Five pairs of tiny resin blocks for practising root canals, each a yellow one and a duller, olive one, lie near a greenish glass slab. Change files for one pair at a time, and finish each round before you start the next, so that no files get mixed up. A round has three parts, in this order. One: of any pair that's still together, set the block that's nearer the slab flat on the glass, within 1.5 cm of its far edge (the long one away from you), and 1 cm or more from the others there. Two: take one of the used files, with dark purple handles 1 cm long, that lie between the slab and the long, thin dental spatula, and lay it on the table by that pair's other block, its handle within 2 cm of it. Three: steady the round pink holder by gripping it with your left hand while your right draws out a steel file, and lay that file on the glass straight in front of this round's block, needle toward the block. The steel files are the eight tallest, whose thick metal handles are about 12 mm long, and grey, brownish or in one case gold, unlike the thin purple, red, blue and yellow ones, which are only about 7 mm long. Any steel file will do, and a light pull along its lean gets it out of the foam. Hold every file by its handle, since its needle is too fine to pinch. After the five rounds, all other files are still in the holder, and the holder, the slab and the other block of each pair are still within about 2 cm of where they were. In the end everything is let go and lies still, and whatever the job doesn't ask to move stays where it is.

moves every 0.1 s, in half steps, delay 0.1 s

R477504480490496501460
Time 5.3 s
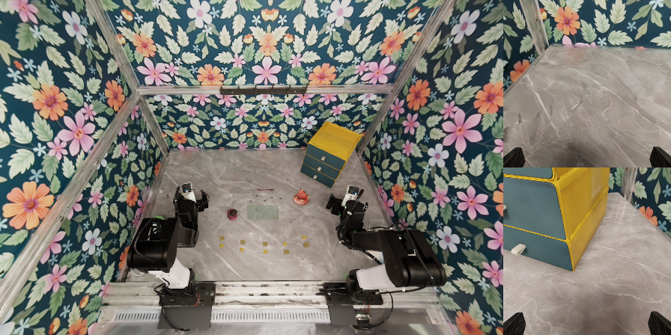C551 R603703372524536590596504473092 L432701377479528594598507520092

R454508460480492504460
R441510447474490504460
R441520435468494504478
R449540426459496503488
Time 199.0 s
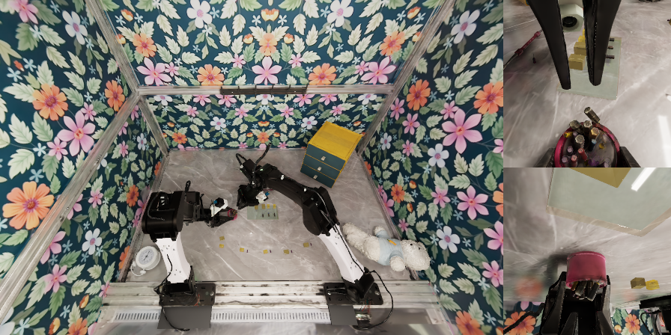C551 R485710362448582477538498408013 L477720359591535520521500402045

R496504495
R498504494
R499504496
hold
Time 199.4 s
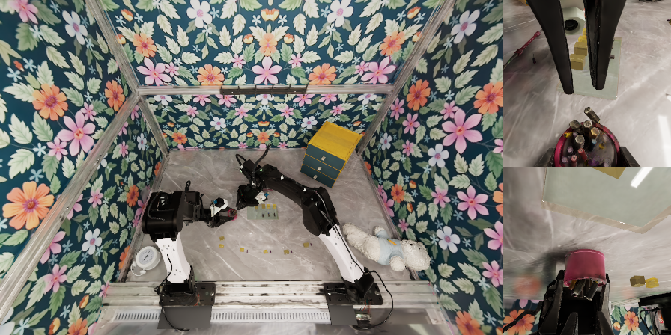C551 R484710361447581476539498408013 L477720359591535520521500402045

hold
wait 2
R499506498
R497510497
R496514495
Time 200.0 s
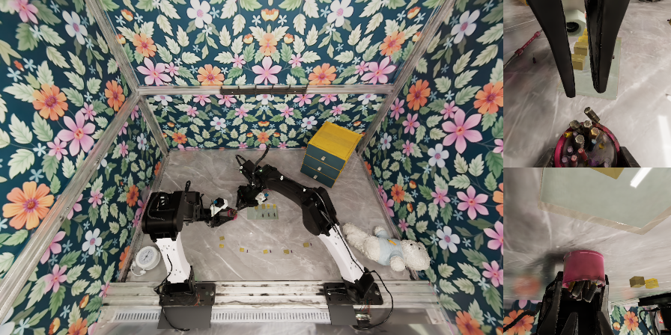C551 R484711361447581475539497408013 L477720359591535520521500402045

R495506497
R496502501
R497498503
R499498504
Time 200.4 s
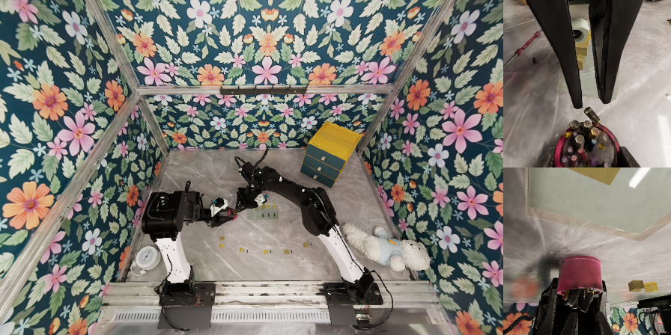C551 R483713360447581475539497408013 L477720359591535520521500402045

R499498504
hold
hold
hold
R499498503
R499496503
R501496502
R501496502
R501496502
R499498503
R501498502
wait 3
R501498502
R498500501
R496502501
R496504499500498500500
R493506498
R493508498
R492512496
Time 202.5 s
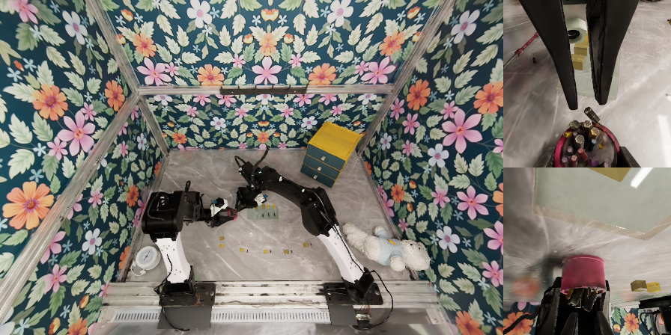C551 R483713361447581476539498408013 L477720359591535520521500402045

R492512494
R492510496
R493506498
R495506497
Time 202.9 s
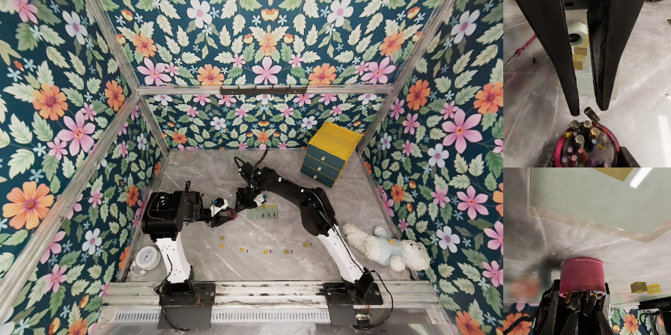C551 R482713360447581475539498408013 L477720359591535520521500402045

R496506499
R495506497
R496506499
R497502499
R500500500
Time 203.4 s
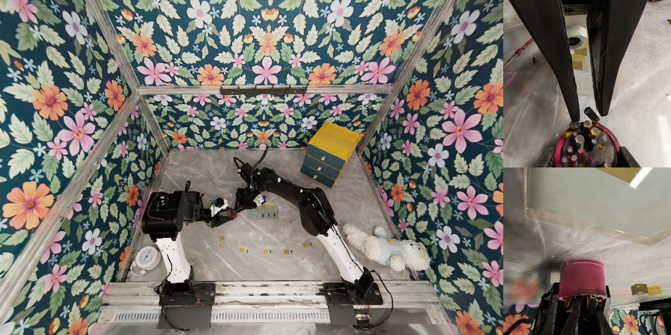C551 R482714360447581475540497408013 L477720359591535520521500402045

hold
hold
R502498499498500501487
R502498499498500501487
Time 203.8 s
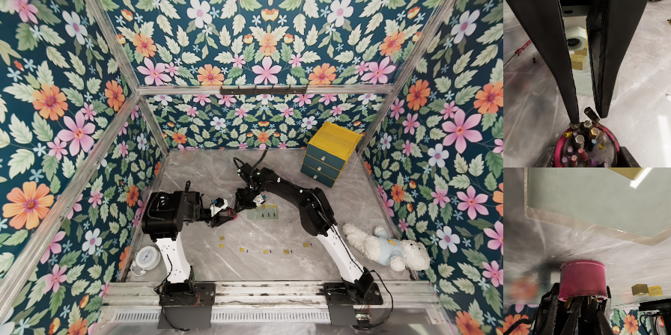C551 R482714360447581475540497408009 L477720359591535520521500402045

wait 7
R501494504
R502490508
R501484510
R501480510
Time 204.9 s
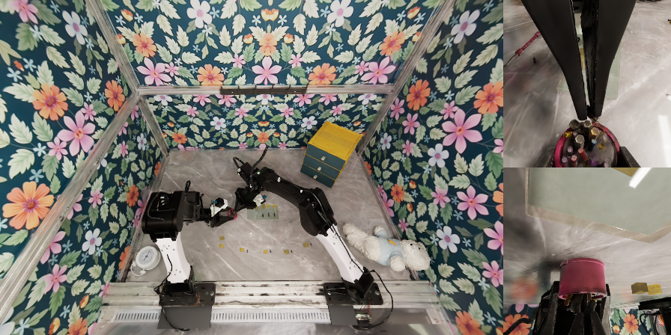C551 R481713361446581475539498408005 L477720359591535520521500402045

R501478510
R507480510
R512494505494500496497
R516504497494500494497
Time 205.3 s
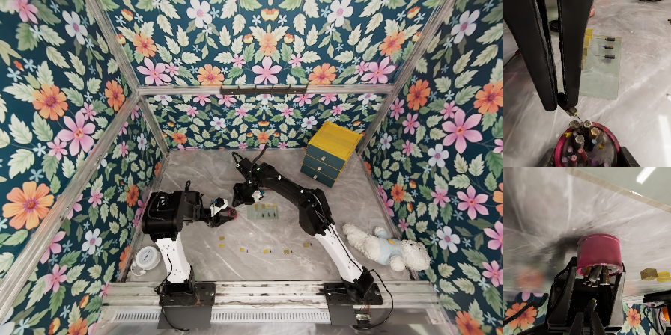C551 R479708364444580477539501408005 L477720359591535520521500402045

R517512493494500494497
R513512494494498496497
R511510496
R510510497
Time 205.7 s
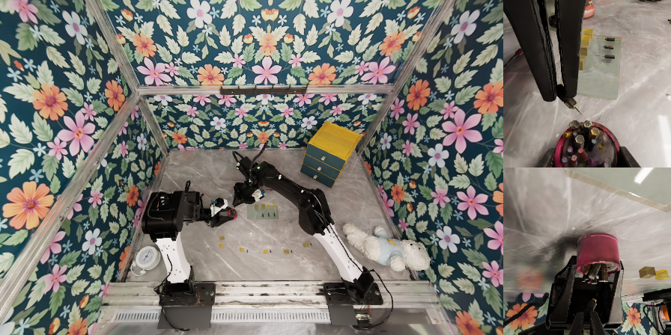C551 R480708363446580475539498408004 L477720359591535520521500402045

R508508498
R504504501
hold
hold
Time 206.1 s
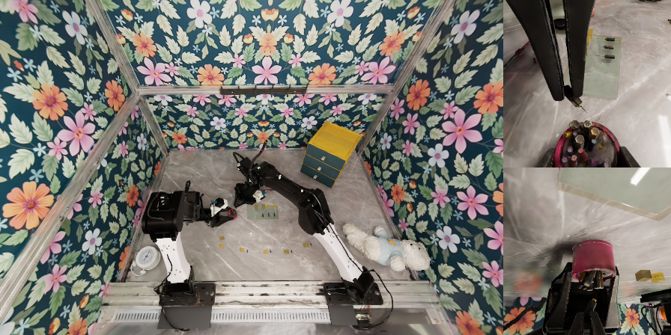C551 R481709363446580474540497408004 L477720359591535520521500402045

hold
hold
hold
R511484503 L500500500500500500526
R522470503 L500498500500500500526
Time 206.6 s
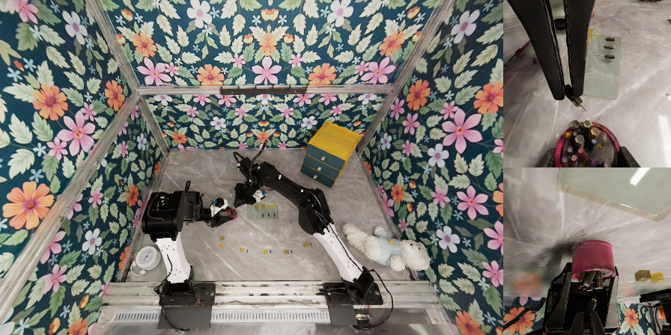C551 R482709363446580474540497408004 L477720359591535520521500402049

R525474500513490496497 L500498500500500500517
R523476495525478492497
R518476490532472490497 L476482497
R519474494536472488497 L453464492499498498500
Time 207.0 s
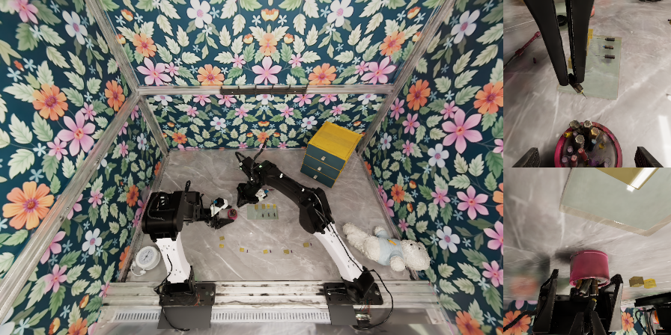C551 R486710364451583474545499411004 L477720358591536519521499402070

R515470495537472490497 L434446490
R513466496541470491497 L439420494501492504500
R515464495545468490497 L456404489497488509500
R514466498539474492497 L481422485492490509500
